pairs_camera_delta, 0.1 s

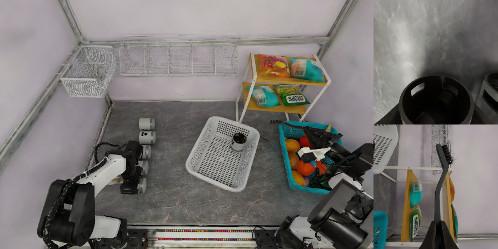R 451 22 715, -54 -66 52, -1 -61 -79, 8. L -231 266 838, -7 62 78, 1 -78 62, 65. Camera 852, -2 -63 -78

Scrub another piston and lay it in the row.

R: position x=+0 y=+0 z=+0 rotation rx=-0.1 ry=+0.0 rz=+0.0 grip=-8 | L: position x=-3 y=+4 z=+3 rotation rx=-0.6 ry=+0.0 rz=+0.9 grip=-15
